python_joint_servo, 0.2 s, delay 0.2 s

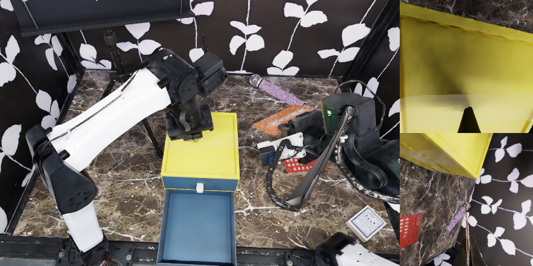R joints 35 52 63 -46 4 -90, 245 -161 292, 72 37 -59, 50 31 81, 4. L joints -46 102 111 -88 -1 -57, 246 49 237, 13 -14 -98, 17 -97 16, 0. Camera -123 23 777, 58 2 -82, 4 -100 1
right.servo_j([0.605, 0.916, 1.094, -0.809, 0.066, -1.577])
right.gripper.move(0.004)
left.servo_j([-0.800, 1.783, 1.946, -1.532, -0.016, -0.988])
left.gripper.move(0.000)

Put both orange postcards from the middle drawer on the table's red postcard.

right.servo_j([0.321, 0.956, 0.792, -0.431, 0.089, -1.559])
right.gripper.move(0.000)
left.servo_j([-0.798, 1.827, 1.898, -1.574, -0.012, -0.984])
